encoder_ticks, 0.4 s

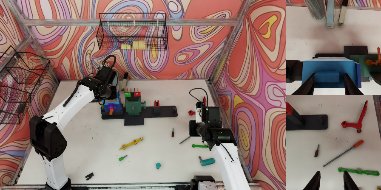R joints -1 53 51 -50 0 -1, 256 -309 183, 61 0 -79, -1 -100 -1, 38. L joints -28 110 106 -56 -14 -25, 443 122 201, 54 -1 -84, 2 -100 2, 47. Camera -129 -56 880, 64 0 -77, -1 -100 0
2041,2649,2624,1476,2043,2040,38,1731,3298,3258,1410,1886,1765,47

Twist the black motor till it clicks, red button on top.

2041,2649,2624,1476,2043,2040,38,1715,3269,3308,1334,1858,1749,48
